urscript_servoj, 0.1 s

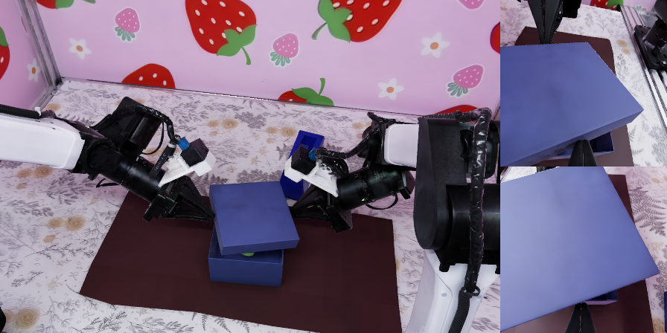R joints 7 104 65 -48 -55 -85, 299 -130 105, -6 81 -59, 100 7 -2, 0. L joints -28 93 52 -14 53 38, 248 17 129, -9 -87 -49, -99 0 17, 0. Camera -218 -131 714, 71 11 -70, 16 -99 1
servoj([0.1151, 1.8116, 1.1277, -0.8429, -0.9531, -1.4868]) # right
rq_move(255) # right
servoj([-0.4869, 1.6289, 0.8998, -0.2393, 0.9245, 0.6706]) # left
rq_move(255) # left

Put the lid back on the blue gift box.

servoj([0.0892, 1.7897, 1.1258, -0.9168, -1.0475, -1.5127]) # right
servoj([-0.4714, 1.6414, 0.9052, -0.1190, 0.8322, 0.6573]) # left
